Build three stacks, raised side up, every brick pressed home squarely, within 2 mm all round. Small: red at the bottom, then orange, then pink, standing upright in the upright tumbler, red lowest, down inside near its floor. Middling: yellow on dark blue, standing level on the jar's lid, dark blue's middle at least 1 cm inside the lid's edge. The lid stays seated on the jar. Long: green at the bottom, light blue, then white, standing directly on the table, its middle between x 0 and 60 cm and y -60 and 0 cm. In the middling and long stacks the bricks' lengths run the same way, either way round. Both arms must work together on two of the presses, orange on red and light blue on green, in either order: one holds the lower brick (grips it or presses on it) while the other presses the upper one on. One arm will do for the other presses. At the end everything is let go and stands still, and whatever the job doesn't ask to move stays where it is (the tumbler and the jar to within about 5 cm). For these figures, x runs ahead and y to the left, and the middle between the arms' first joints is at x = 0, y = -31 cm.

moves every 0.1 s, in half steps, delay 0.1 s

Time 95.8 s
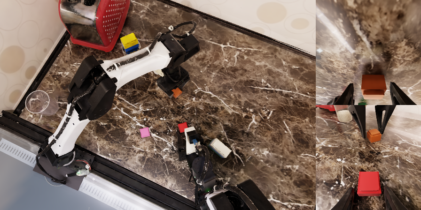C575 R525691275477539589597500525044 L517690312517595476577502563051

L504504503
hold
hold
R500500500500500500460 L500500500500502500460
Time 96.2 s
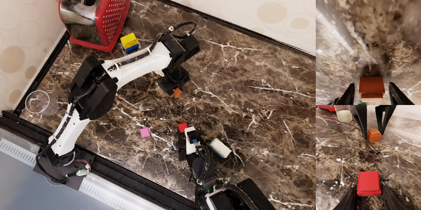C575 R525691275476539589597500525044 L518690312518595476578501563051

R500500500500500500460 L500500500500500500460
R500500500500500500470 L500500500500500500468
R500500500500500500470 L500498500500500500472
R500500500500500500470 L500498500500500500473
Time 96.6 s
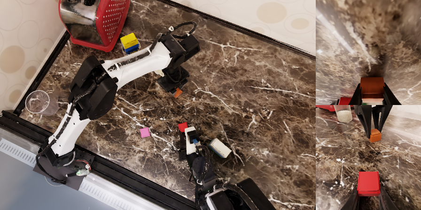C575 R525691275476539589597500525030 L518690312518595476578501562028

L500498500500500500473
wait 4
R506498493494504496490 L495482494499500503490
R514494487486510493490 L487464486496502506490
R517486461485540487490 L486434465497522504490
R520484440486570484490 L488410446499544498490
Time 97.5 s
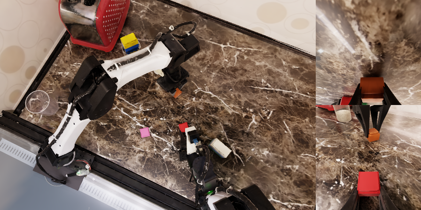C575 R526687275481540590598500521030 L517688311516595475579503561028

R512514413486584474490 L483414411501566497490
R530536402485594463490 L476418387502580495490
R535526415494594463490 L470424373502586495490
R536502426506588466490 L464436371501588497490
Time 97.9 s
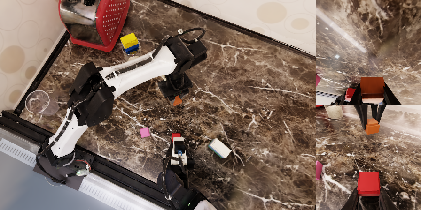C575 R516689262510547588600494493030 L516680295507595470596503529028

R506488451518574487490 L470450379504586494490
R468476469527564505490 L476458387505586491490
R457488474526542508490 L480476395506582489490
R469498477522526505490 L485490401508580488490
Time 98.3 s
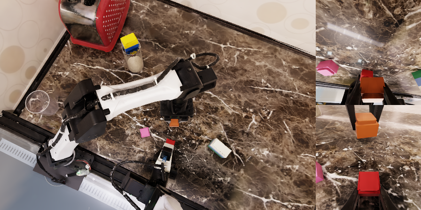C575 R506690259532545584593501464030 L514676275495595469599501486028

R511504475515516493490 L480512419505560491490
R524506480508510488490 L482524438505542491490
R523506483500504487490 L479520465504522494490
R520506486498502486490 L481508482503510496490
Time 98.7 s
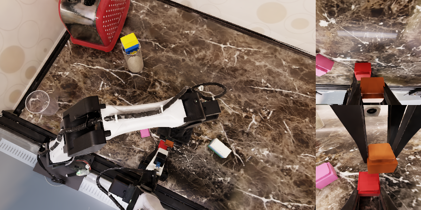C575 R505691258537539584590507457030 L509683261484594470591503459028

R516506486495500485490 L495490498506504493490
R516506486495500485490 L500480504505502491490
R516506486494500483490 L500480504505502491490
R516506486494498483490 L500480504503500492490
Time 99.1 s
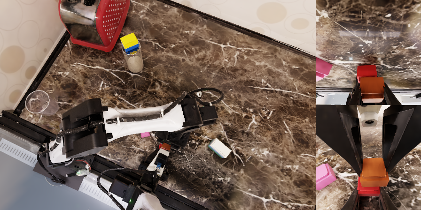C575 R505691258538538584590507457030 L508684260484594471591503458028

R514506487493498485490 L500480504504500494490
R513504490492498488490 L500480504504500494490
R512504492494500492490 L499482503504500494490
R508504494496500495490 L499486503
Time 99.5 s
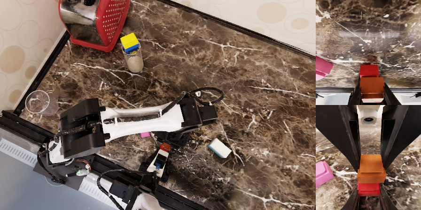C575 R507691256539538584590502457030 L509682261486595472591501458029

R505504497 L498494501
R504502498
L500504500
hold
